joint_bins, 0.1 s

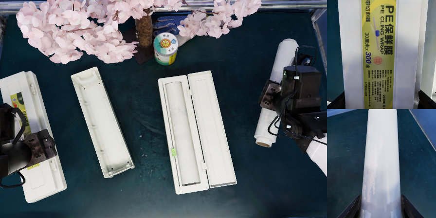R joints 4 87 59 -23 16 19, 398 -324 131, 61 -24 -76, -35 -94 1, 55. L joints 2 70 59 -61 -6 -18, 254 327 146, 30 11 -95, 35 -94 0, 86. Camera 151 3 769, 30 -1 -95, -3 -100 0

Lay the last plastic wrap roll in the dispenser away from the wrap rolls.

128 128 128 128 128 128 35 128 128 128 128 128 128 120
